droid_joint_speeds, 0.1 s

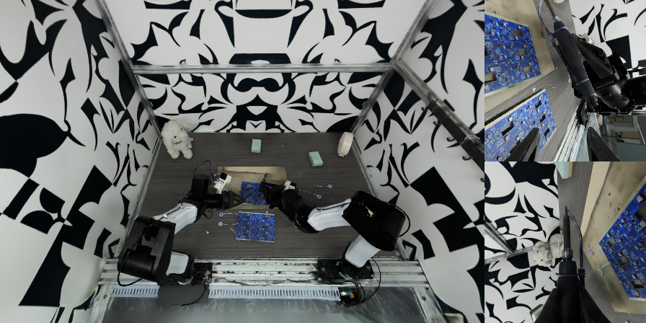R joints 48 96 29 50 15 105, 316 -14 121, 81 52 -28, -32 0 -95, 23. L joints -14 79 29 11 61 -34, 243 91 129, 13 -93 -34, -28 -36 89, 44. Camera -131 93 900, 60 -2 -80, -3 -100 0

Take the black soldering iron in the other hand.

[0.00, -0.03, 0.01, -0.08, -0.02, -0.01, 1.00, -0.24, 0.11, -0.19, 0.90, -0.42, -1.23, 0.50]
